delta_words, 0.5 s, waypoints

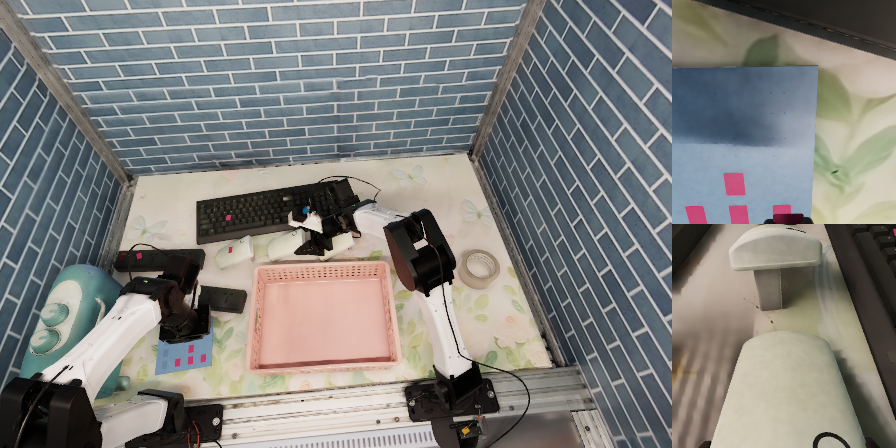R -114 858 533, -86 50 -10, -11 1 99, 65. L -332 846 272, 1 100 2, 99 -1 16, 11. Camera 904, -1 82 57, 100 1 0

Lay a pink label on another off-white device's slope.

R right 0 close 10 L right 32 up 53 away 56 cw 3 tipright 6 close 3
